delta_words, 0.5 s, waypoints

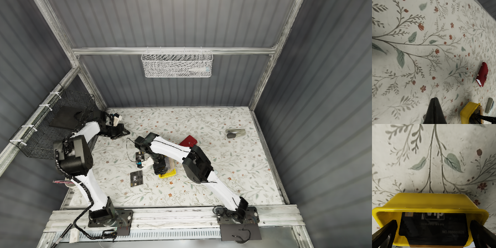R -141 836 376, 12 99 2, -26 1 97, 94. L -367 787 566, 55 73 40, 80 -60 0, 0. Camera 886, 0 78 63, 100 1 0

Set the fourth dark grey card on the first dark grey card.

R left 2 up 1 near 1 tipleft 1 close 1 L right 0 tipaway 0
